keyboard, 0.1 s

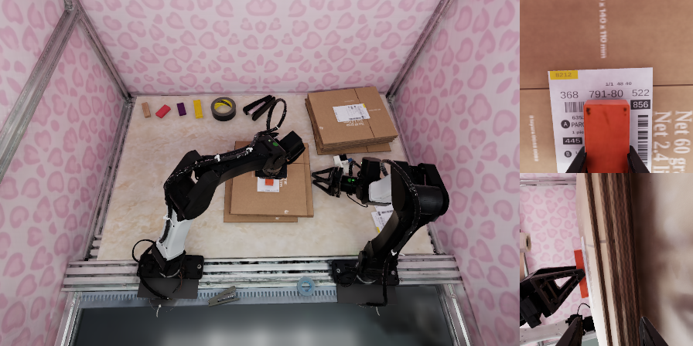R 212 888 459, -91 27 33, 24 96 -12, 44. L 46 870 472, -1 95 31, 100 3 -4, 29. Camera 941, 1 88 48, 100 -1 0

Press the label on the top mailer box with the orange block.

R> x1 L> a9 r2 w4 e1 x16
